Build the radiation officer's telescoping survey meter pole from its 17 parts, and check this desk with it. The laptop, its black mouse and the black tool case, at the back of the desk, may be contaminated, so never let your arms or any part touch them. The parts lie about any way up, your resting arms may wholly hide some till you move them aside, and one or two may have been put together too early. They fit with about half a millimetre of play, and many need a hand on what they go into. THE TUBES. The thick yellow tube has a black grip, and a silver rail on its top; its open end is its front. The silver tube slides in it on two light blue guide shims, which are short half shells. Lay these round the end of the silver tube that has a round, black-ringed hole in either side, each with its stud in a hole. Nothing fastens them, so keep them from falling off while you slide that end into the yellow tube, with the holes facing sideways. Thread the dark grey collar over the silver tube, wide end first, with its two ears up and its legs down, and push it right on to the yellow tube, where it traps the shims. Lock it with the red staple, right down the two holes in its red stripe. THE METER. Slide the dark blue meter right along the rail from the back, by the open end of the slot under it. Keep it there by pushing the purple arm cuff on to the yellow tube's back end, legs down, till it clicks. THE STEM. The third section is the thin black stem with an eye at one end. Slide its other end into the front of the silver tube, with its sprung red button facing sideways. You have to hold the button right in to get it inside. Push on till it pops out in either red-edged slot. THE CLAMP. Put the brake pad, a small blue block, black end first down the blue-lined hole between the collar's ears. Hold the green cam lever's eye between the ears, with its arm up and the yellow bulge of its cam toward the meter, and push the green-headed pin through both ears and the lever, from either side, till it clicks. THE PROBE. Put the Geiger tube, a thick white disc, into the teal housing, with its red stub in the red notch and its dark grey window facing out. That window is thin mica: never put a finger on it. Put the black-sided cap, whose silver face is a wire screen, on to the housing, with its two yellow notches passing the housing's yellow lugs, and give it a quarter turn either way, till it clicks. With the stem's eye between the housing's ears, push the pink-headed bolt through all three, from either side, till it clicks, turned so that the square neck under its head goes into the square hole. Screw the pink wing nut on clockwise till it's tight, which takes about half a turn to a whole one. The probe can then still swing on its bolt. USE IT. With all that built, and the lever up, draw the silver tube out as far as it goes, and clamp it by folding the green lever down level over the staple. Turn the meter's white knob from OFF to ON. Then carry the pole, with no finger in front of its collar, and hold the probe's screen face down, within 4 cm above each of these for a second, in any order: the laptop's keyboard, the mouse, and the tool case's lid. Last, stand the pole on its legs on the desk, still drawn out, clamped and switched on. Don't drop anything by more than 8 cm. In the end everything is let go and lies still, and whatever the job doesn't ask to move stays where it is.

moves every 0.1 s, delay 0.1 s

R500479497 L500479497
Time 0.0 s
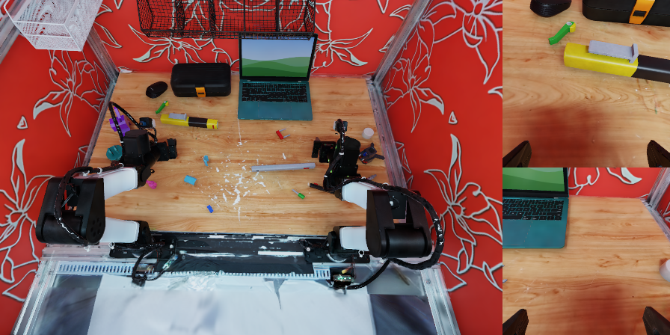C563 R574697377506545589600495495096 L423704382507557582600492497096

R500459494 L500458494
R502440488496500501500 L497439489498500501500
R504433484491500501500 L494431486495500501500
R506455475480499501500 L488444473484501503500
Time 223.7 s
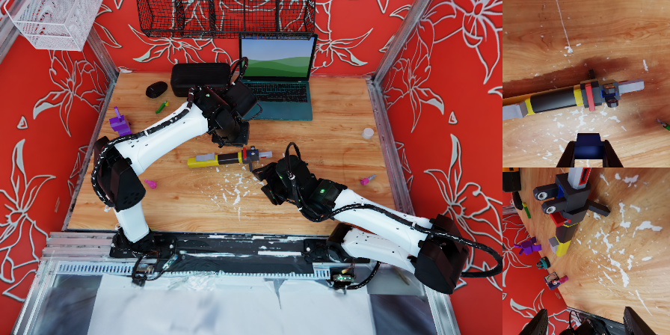C563 R506688333437562546540577451062 L493678362519595526598485484024

L515501520498483502500
L514510511499488502500
L510515499499493503500
L511516496499496503500
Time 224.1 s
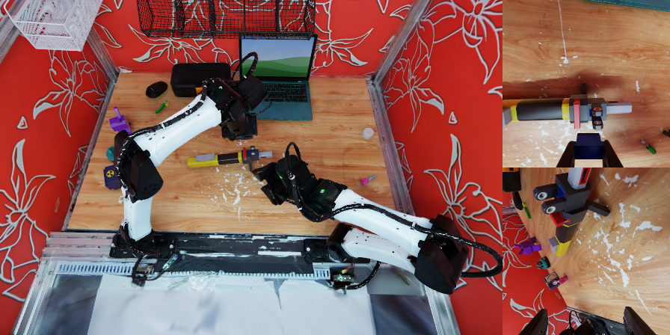C563 R506688333437562546540577451062 L499679368516595527599483499024

L511518497499497504500
L509518500500498504500
L505517503500498503500
L503515504501498503500
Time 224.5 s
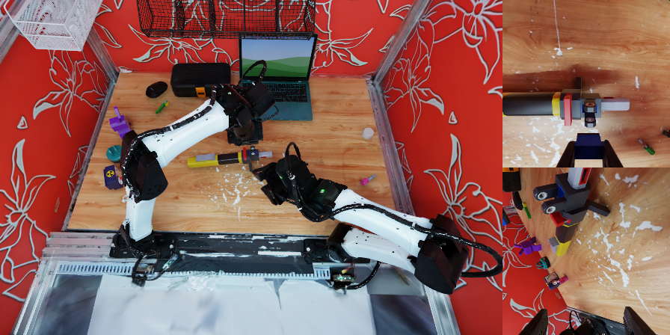C563 R506688333437562546540577451062 L502682365515595526599484500024

L501516504501498503500
L501516504501499503500
L501517504501499503500
L501514504
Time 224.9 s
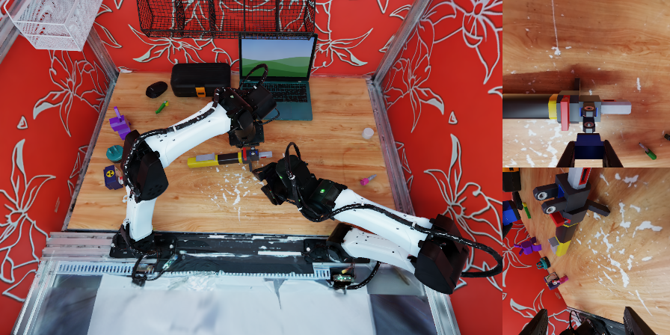C563 R506688333437562546540577451062 L503685365515595526599484501024

L501511504
L500508503
L500508503501500503500
L499508502500500503500
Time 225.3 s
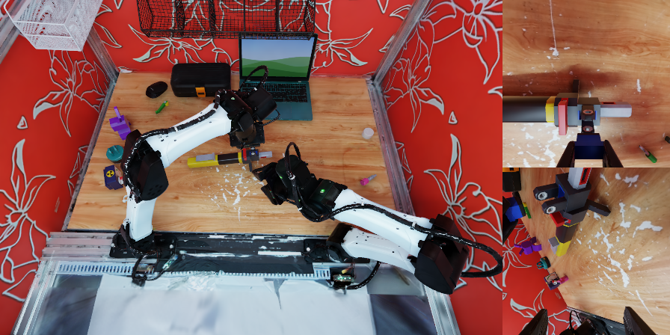C563 R506688333437562546540577451062 L503686366515595527599484501024

L499507502500500503500
L499506501
L499502501
hold
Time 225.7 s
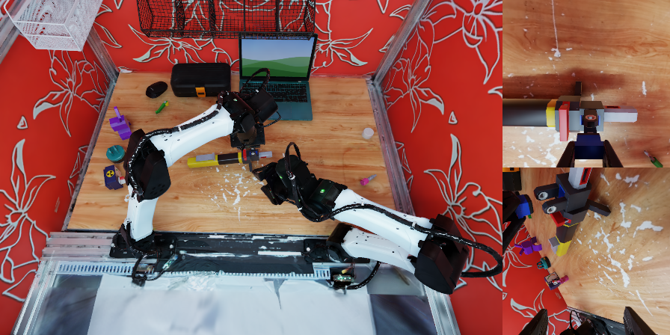C563 R506688333437562546540577451062 L503689366513595527599486502024

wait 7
L501498500
L502499499500500498500
L503500497
L503503497
L503505497499500498500
L502505497
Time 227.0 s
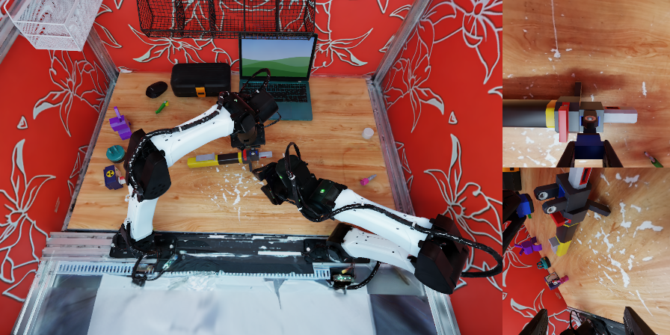C563 R506688333437562546540577451062 L503689366513595527599486501024

L502503497
L501503497
L501502496
L501503496
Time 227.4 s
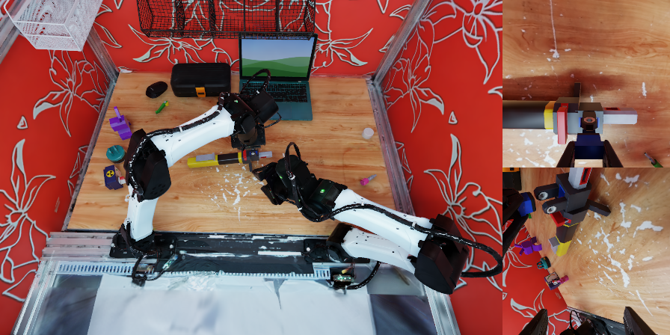C563 R506688333437562546540577451062 L503690366513595527599486501024

L501502496
L501501497
L502498497
L502497498
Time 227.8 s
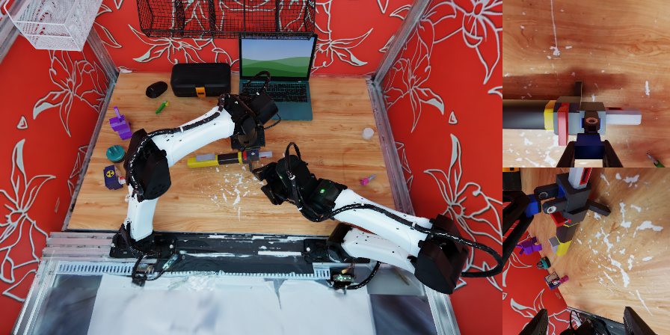C563 R506688333437562546540577451062 L503691366513596526599486501024

L501497499
L500497499
L500497500
L499497500
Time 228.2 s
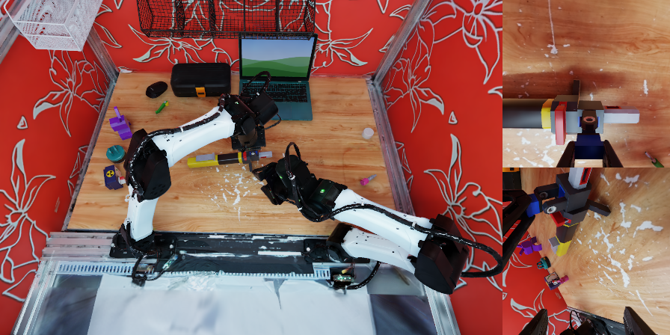C563 R506688333437562546540577451062 L504691365514596526599485502024

L499496500
L499497500
L500497500
hold
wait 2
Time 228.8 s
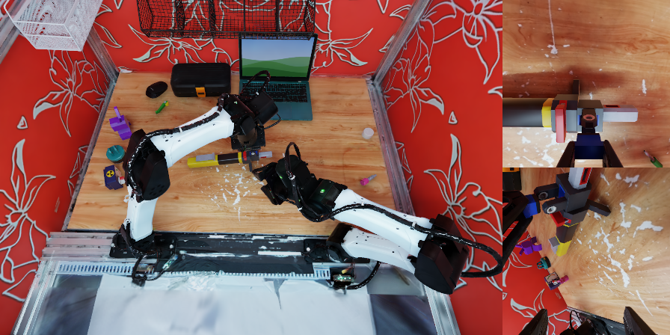C563 R506688333437562546540577451062 L504690365514595526599485502024

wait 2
L500501500
L500502501
L500503501
L501503501
L501504501
L501505501
L501505501
L501506500
L501506500
L501507500
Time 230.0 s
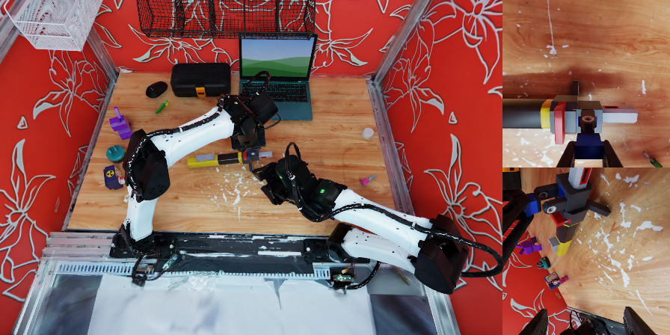C563 R506688333437562546540577451062 L504691365515595526599484502024

L501507501
L501508501
L501508501
L501508501
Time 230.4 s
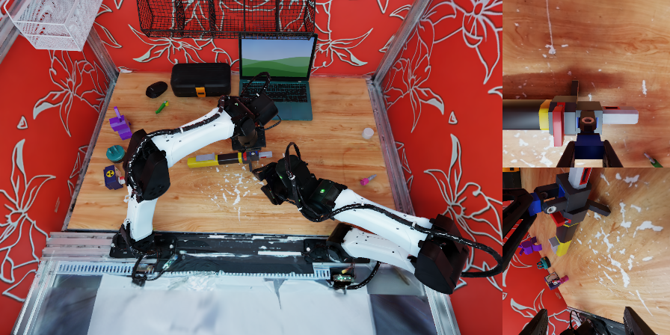C563 R506688333437562546540577451062 L504692365515595526599484501024

L501506501
L501505501
L501505501
L500505500
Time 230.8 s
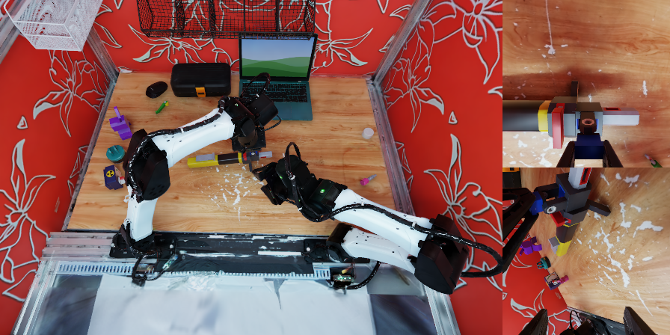C563 R506688333437562546540577451062 L504692365515595527599484501024

L500505500
L500505500
L500504500
L500504501
L500504501
L500504501
L500504500
L500504500
L500503501
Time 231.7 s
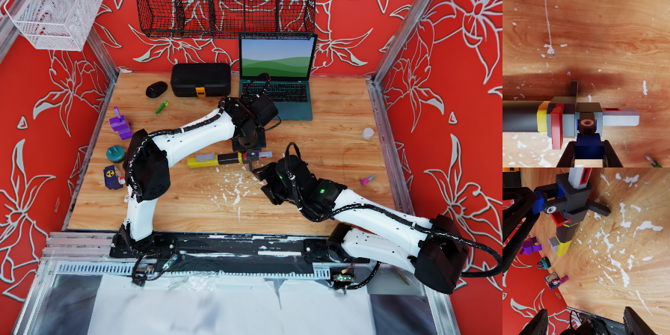C563 R506688333437562546540577451062 L504693365515595527599484501024

L500502500
hold
hold
hold
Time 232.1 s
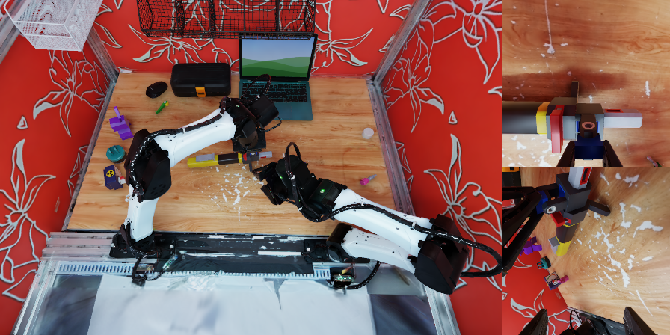C563 R506688333437562546540577451062 L504694365514596526599485502024

L500502500
L501506501
L501509501
L501511500
L501510500
L501510500
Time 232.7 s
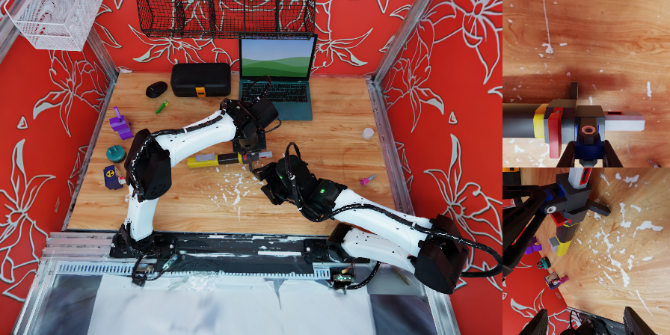C563 R506688333437562546540577451062 L505696365514595526599485502024

L502510501
L501509501
L501508500
L500507500
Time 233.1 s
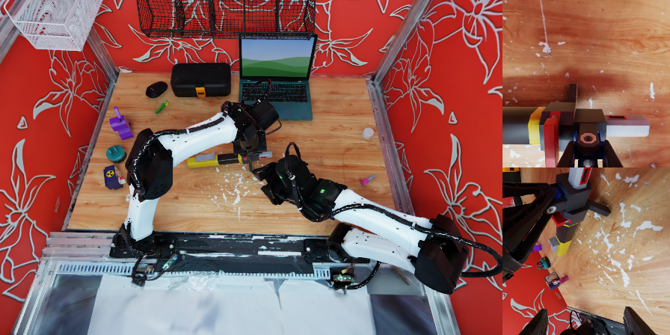C563 R506688333437562546540577451062 L505698366514595526599485501024

L500506500
L500506500
L500505500
L500504500
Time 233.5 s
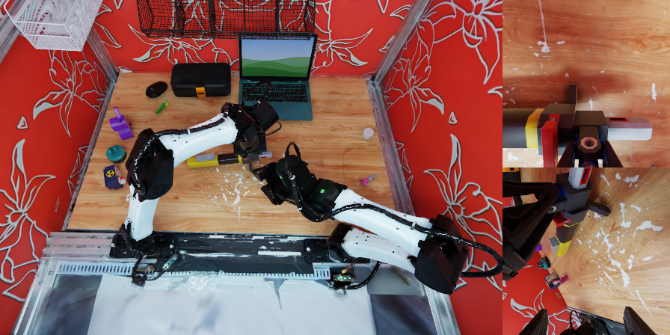C563 R506688333437562546540577451062 L505699366515595526599484502024

L500504499
L500503500
L499503500
hold
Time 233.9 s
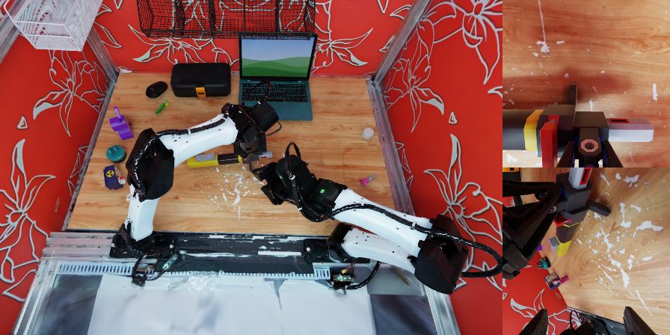C563 R506688333437562546540577451062 L505700366515595526599484502024

hold
hold
hold
L499500500500500500519
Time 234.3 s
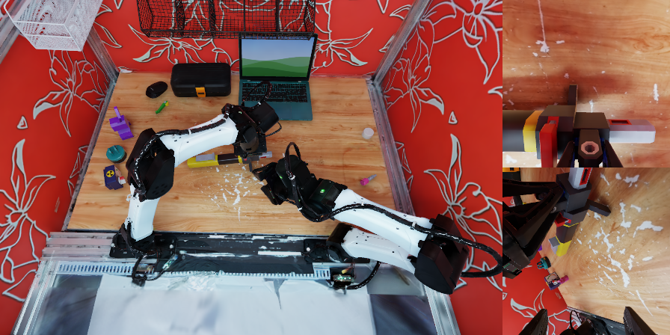C563 R506688333437562546540577451062 L505700366515595526599485502024

L499500500500500500519
L500499500500500500512
hold
hold
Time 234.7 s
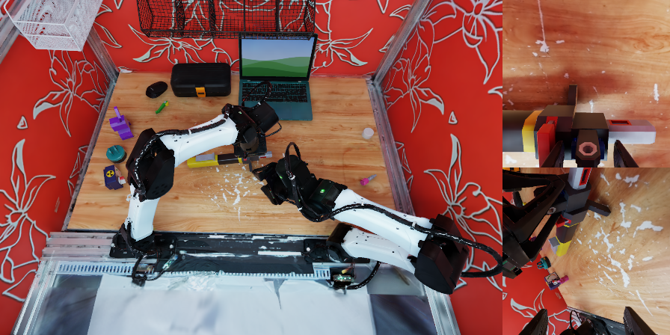C563 R506688333437562546540577451062 L505700365515595526599485502042

hold
R506501500502495497475 L497485496501501500500
R512503501504489494475 L494470493501503499500
R513504501504488493487 L494466492502503499500
R516506498505483490500 L490460493506511497507
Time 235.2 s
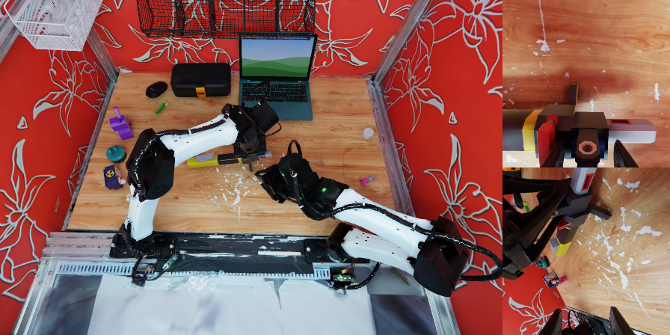C563 R508688334436562546543578454038 L505700365514596526599485501042

R517508494506478488500 L487459495509518495507
R521508495507475487500 L484464497512523493500
R520506494508472487500 L486472500513526492500
R519505493509470488500 L489478506514527490500
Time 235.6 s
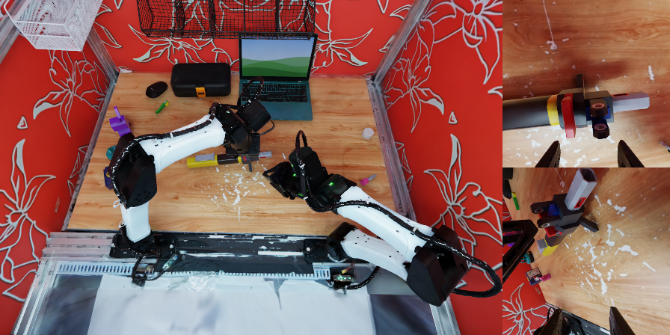C563 R515691335437567539557574464038 L500692362519594529598484486049

R517502493509469488500 L493480508515528489500
R517502494509469488500 L495480508515529489500
R517502493508469488500 L497479508516530488500
R518503493508470488500 L498479508517531487500
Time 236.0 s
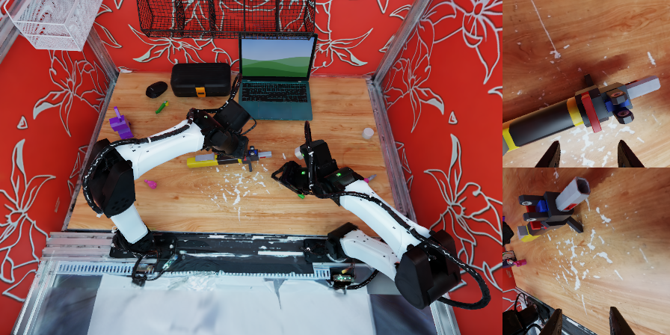C563 R523694336438573530572568484038 L493692362531590530591482463049

R518503493508470488500 L498481507517531487500
R519503493508470488500 L499482506518532487500
R519503493508470489500 L499482505518532487500
R520503493507470489500 L499483504518532487500
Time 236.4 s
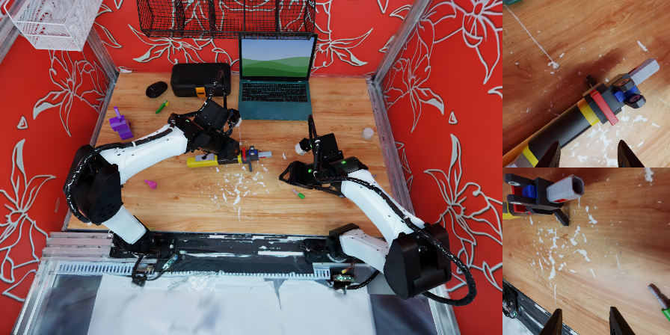C563 R531696336442579521581558507038 L488693364544585529577480440049

R520503492507470489500 L499483504519532486500
R520503493507470489500 L499484503519533486500
R520503493507471489500 L498486502519533486500
R521503494506471489500 L499487502519533486500
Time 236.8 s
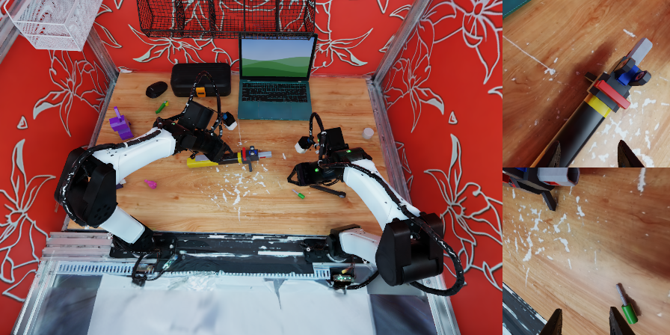C563 R538698337448584513583546532038 L484695364557579524558482421049

R522504494506472488500 L498489500520533486500
R523504495506472488500 L498493499519534486500
R524504494506472488500 L497499498518534487500
R525504495506473488500 L496504498517534487500
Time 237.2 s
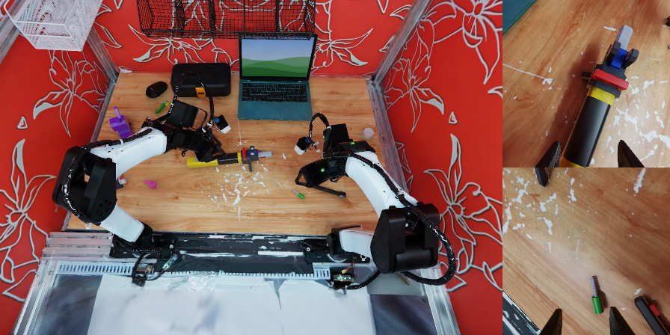C563 R545699338456589508577534555038 L480696365569571516534488407049

R525504495506473487500 L495505496517533487500
R524504495505473487500 L499498495513526488500
R524504495505473487500 L503491494510518490500
R517502495502480491500 L507484495507512491500
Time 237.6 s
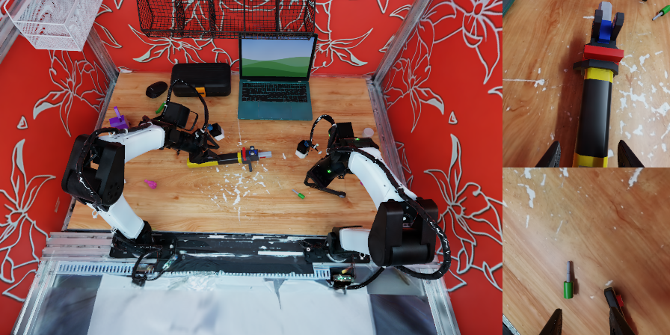C563 R553701340466594507565518574038 L477701365575566505510496401049

R516502495502482492500 L507483498506508492500
R515501495501483493500 L506484499504505493500
R515501495501484493500 L506484500503504493500
R511500494499488495500 L505486501502503494500
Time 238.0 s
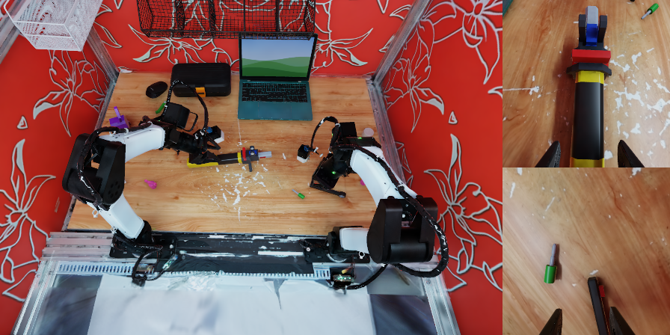C563 R558702341474596507553508585038 L478701364577564503504500400049

R509500494499489496500 L504487502502502495500
R509500494499490496500 L502491501501501497500
R509501494499490496500 L501495500
R510501494499489496500 L500497500
